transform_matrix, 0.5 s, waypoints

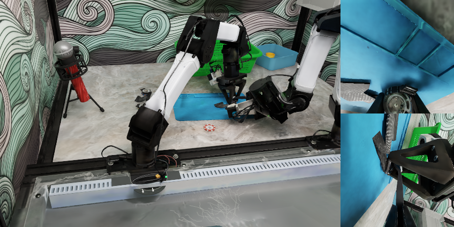R 240 -102 50, 96 2 -28, 27 24 93, 8. L 300 -66 21, -19 -10 -98, 47 -88 0, 36. Camera -662 364 557, 84 -17 -51, -18 -98 2
right matrix: -0.086 0.269 0.959 0.240 0.971 0.237 0.021 -0.102 -0.222 0.933 -0.282 0.050; gripper: 0.008
left matrix: 0.863 0.469 -0.189 0.300 0.458 -0.883 -0.101 -0.066 -0.214 0.001 -0.977 0.021; gripper: 0.036

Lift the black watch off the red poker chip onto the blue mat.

right matrix: -0.078 0.267 0.961 0.246 0.972 0.235 0.014 -0.098 -0.222 0.935 -0.278 0.049; gripper: 0.000
left matrix: 0.864 0.465 -0.191 0.298 0.457 -0.885 -0.087 -0.067 -0.209 -0.012 -0.978 0.005; gripper: 0.031
